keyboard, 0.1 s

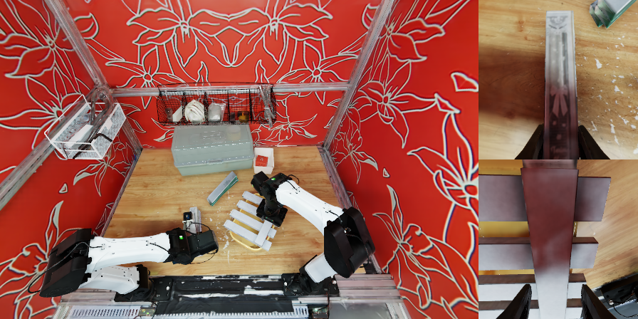R 103 751 341, 1 100 -3, 87 -3 -50, 49. L -203 794 292, -12 82 56, 98 2 18, 32. Camera 859, -2 74 67, 100 3 0

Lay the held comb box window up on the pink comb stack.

R> f2 L> f1 x7
